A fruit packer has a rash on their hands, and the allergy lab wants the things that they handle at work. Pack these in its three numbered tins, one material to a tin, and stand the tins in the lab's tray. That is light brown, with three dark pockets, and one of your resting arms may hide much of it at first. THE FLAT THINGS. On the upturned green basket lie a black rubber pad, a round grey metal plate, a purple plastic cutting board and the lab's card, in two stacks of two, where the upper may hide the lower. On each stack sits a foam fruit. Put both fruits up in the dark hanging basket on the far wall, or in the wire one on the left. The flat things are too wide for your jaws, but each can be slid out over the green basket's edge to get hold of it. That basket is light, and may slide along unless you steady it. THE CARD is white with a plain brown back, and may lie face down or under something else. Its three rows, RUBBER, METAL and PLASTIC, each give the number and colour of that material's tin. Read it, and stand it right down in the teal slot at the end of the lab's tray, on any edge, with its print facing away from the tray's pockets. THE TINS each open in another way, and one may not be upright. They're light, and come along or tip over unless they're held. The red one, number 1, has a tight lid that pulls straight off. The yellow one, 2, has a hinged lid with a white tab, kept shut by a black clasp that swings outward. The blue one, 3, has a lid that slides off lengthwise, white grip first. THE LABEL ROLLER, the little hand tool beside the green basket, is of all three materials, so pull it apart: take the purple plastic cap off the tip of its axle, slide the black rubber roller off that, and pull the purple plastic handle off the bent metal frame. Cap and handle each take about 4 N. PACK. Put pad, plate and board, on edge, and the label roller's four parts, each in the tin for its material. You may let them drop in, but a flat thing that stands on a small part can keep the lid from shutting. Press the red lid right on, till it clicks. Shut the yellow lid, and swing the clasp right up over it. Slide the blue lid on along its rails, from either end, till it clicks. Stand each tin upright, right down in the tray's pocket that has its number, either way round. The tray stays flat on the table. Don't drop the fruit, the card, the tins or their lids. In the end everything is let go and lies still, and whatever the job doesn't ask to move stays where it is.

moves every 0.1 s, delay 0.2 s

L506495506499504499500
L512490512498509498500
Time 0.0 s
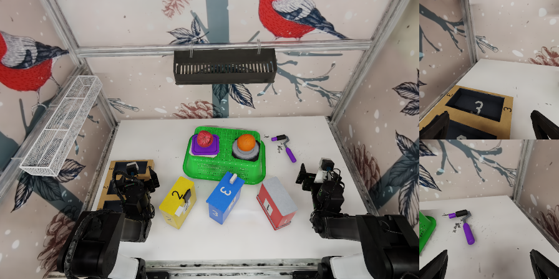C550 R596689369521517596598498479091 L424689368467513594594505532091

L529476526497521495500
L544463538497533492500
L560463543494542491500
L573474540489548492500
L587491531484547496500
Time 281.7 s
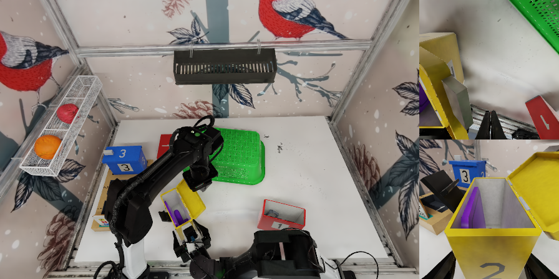C550 R471701319451515586587501550067 L489684343504600492587500549000

R500500500500500499460
R500500500500500499460
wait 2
L493499496
L485499491
L479491487503500497500
L476480488506500495500
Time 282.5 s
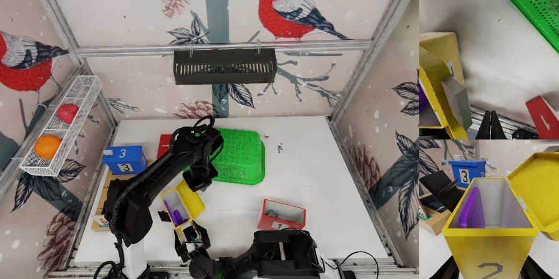C550 R471701319451515586587501549062 L488684343503600491587501549000

L475476489508500494500
L472481486506500496500
L470491483
L468497481
L468503481496502502500
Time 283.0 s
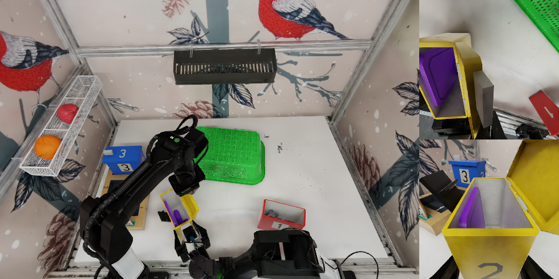C550 R471701319451515586587500550062 L479677338509600499586493550000

L468506480493502504500
L472511482493502504500
L475514482494502503500
L481515485497502502500
L487513489
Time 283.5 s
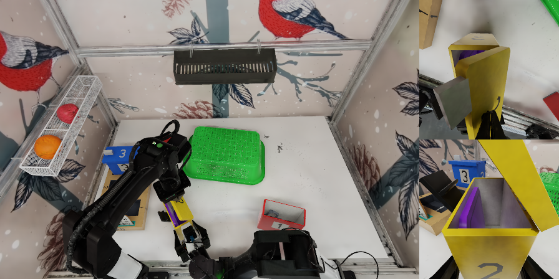C550 R471701319451515586587500549062 L466680331506600493586499551000

L493512495
L496511500
L498509503
L499508504
L500508504
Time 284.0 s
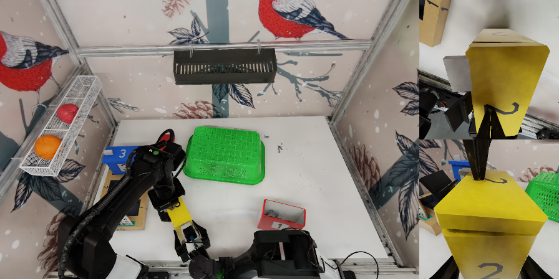C550 R471701319451515586587501549062 L463685327504599490587502550000

L499508503
L499508503
L499508503
L499500503
L499493503
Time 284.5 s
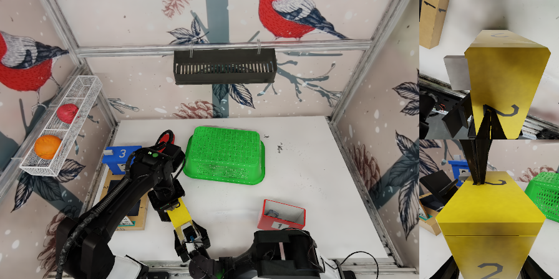C550 R471701319451515586587501549062 L463685328505600492587500550000

L498487500501500499540
L497481498502500497540
L495481492503500495530
L494480487503501493506
L495480485504501492500
L496483485503501492500
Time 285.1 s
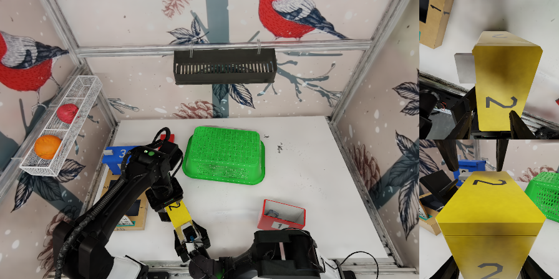C550 R471701319451515586587501549062 L461680327507600495587496550044

L499490489501501495540
L500496493500501496540
L501499496499501498527
L502500498499501498508
L502500498
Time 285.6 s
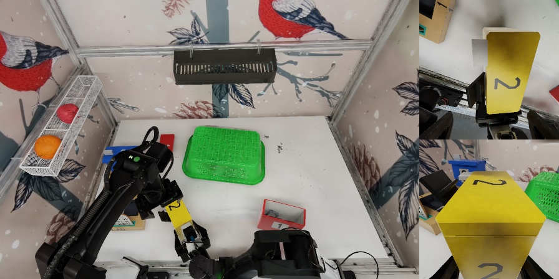C550 R471701319451515586587501550062 L460676324512599498586491550084

L502500498
hold
hold
hold
hold
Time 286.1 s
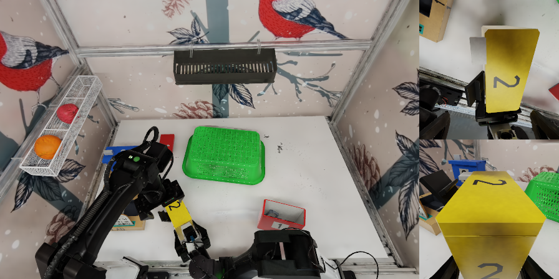C550 R471701319451515586587501550062 L460676323513599497587490549090

L499506499501500498500
L499512499502500497500
L500518501504500495500
L503519505506500493500
L504518509507501492500
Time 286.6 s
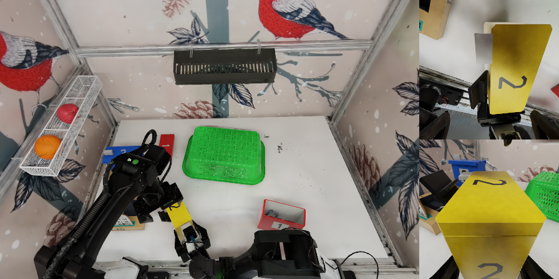C550 R471701319451515586587501550062 L459680321515599496586489550090

L505516511507501492500
L506510511507501494500
L506504510506501496500
L505499510505501498500
L504498508504501498500
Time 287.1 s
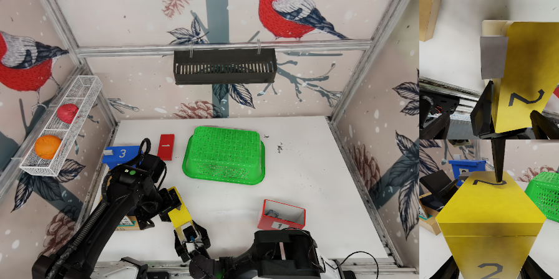C550 R471701319451515586587501550062 L459686321521598499585482550090

L504499507503501499500
L503499506
L503499505
L502499503
L501499502
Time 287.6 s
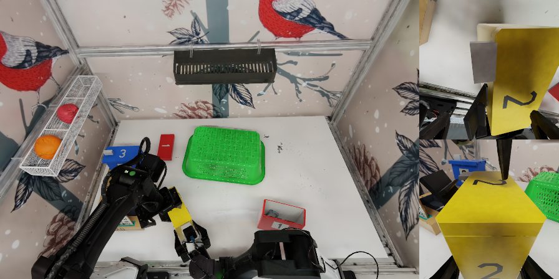C550 R471701319451515586587500550062 L460686323522597502585479549090

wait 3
L505500504
L509499506
L514499509
L515498512500499501500
L512498511498498505500
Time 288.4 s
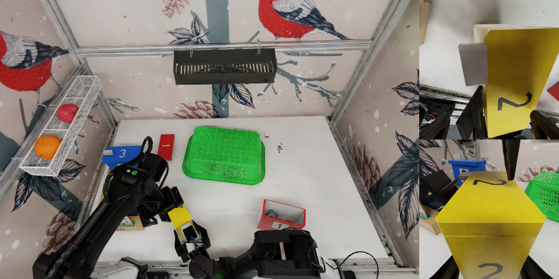C550 R471701319451515586587500550062 L462686324523597502586479547090

L509498510496497508500
L506498507495497510500
L504497506495497511500
L500498503497497508500
L498499501498497506500
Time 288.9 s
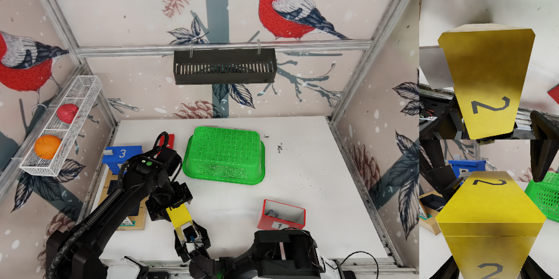C550 R471701319451515586587500550062 L467686327517599497588487546090

L496505499498497505500
L496512498497497507500
L495518498496497508500
L495522497496497509500
L494518497497498507500
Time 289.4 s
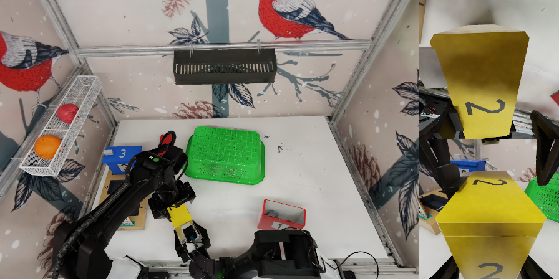C550 R471701319451515586587500550062 L468687327511599495588493547090

L495512498498498505500
L495506499499498504500
L495505498498498504500
L495505497498498504460
L495505497498498504460
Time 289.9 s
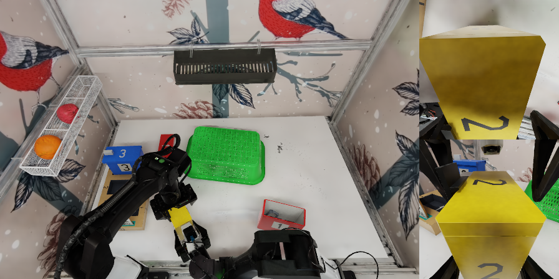C550 R471701319451515586587500550062 L467690327508600494588496547090

L498505498499498502460
L499504498499498501460
L500504499499498501460
L499504498499498501460
L499504498
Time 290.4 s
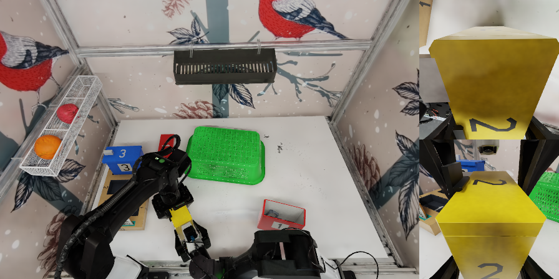C550 R471701319451515586587500549062 L466690327505600493588499548070

L500504499
L499504499
L499504498
L500504499
L499504499
L499504499
L500504499
L499504499
L499504499
L499504499
L499504498
L500504498
R500500500500500500530 L499504498
R500500500500500500530 L499504499
R500500500500500501526 L499504498
L499504499
R500498500499501503500 L500504499
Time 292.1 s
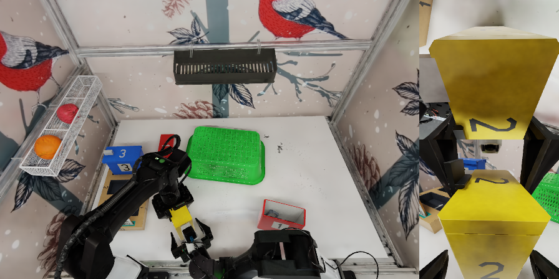C550 R471702319451516586587498550090 L466690327505600493588499548070

R500498500499501503500 L500504499
R505497492499501503500 L499504499
R510496484499501503500 L499504499
R514494481499501503500 L499504499
R513489477499501504500 L499504499
R509485486499502505500 L499504499
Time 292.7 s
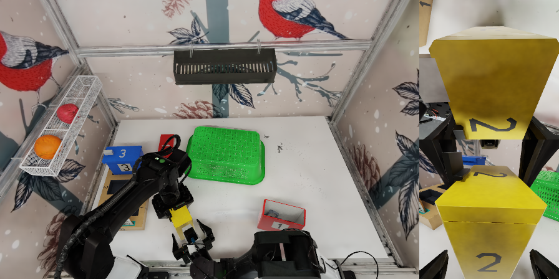C550 R474704316451517585586496550090 L466690327505600493588499548070

R506486494500503505500 L499504499
R505490500500503503500 L499495498
R504493500500503502500 L499486498
R503493500500502502500 L498478501499506500490
R503493500 L496471503500514499490
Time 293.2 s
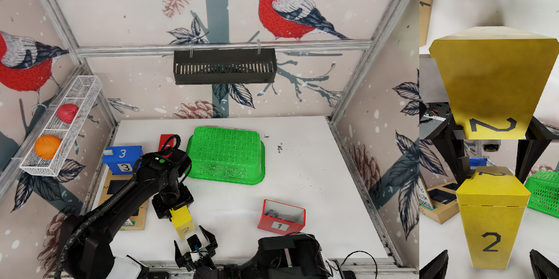C550 R475702312450516585586499550090 L466690327505600493587499549070

R502493499 L492467508502526497490
R502494499 L489466512503536495490
R501497499 L482467517504548495490
L479468521505558495490
R500502499 L474469524506566496490
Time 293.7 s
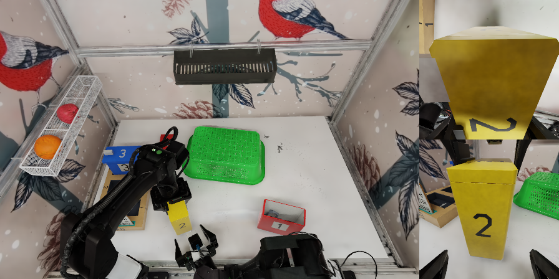C550 R476700313452515586587501549090 L465683331505600493596497529070

L471470525508571497490
L466473526509572499490
L463474525509572501490
L458476525508570503490
L454477526508567505490
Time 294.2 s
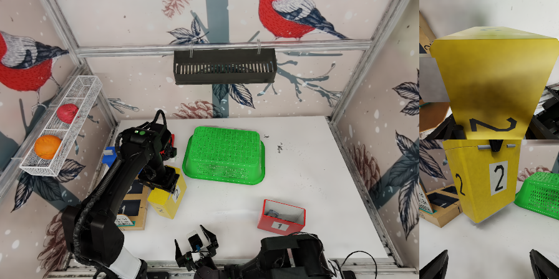C550 R476700312452515586587500549090 L452676343503600496588495452070

L444478526508564507490
L435478527508562509490
L427480526507555511490
L423482526507550513490
L433487522507539513490
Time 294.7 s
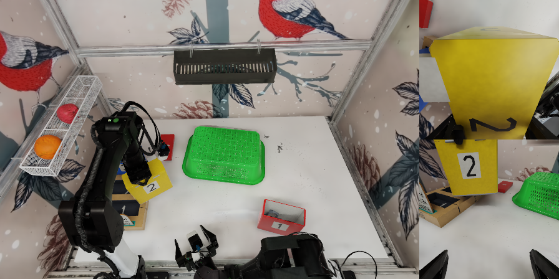C550 R476700312452515586587500549090 L432673353496600501544502410070

L443490520507531512490
L461495517507523510490
L474500515507517508490
L485503512506511505490
L492503508506508503490
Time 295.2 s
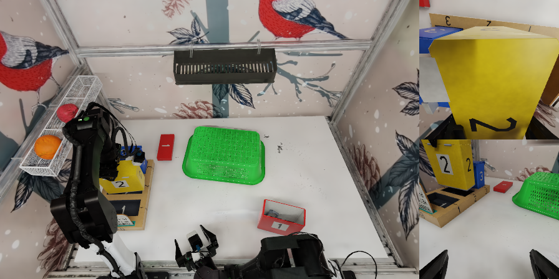C550 R476700312452515586587500549090 L408674359485599506510507401070

L494495507506505502490
L495490506507504502490
L495485506507503502490
L495485505507502502490
L496485504506502502490
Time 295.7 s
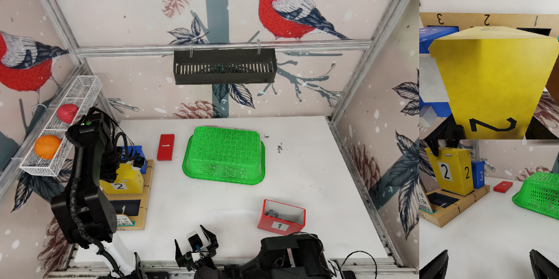C550 R476700312452515586587500549090 L407679360484599506503507400070

L496485503506502502490
L497485502506502501490
L498486502505501501490
L499487502505501501490
L501491503503501501490
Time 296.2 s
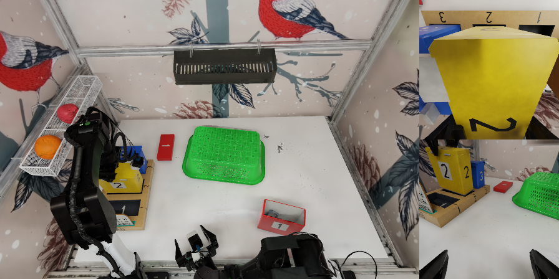C550 R476700312452515586587500549090 L406678360483598508502508400070

L500495504
L500497503
L501499502
hold
hold
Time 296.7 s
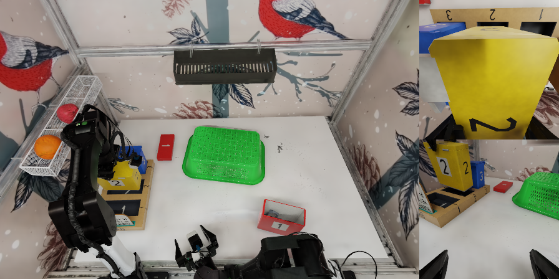C550 R476700312452515586587500549090 L405675361482598512501512401070

hold
L501504500
L500506500
L500508499
L500510499
L501511498
L501509497
L502509497
L501511497
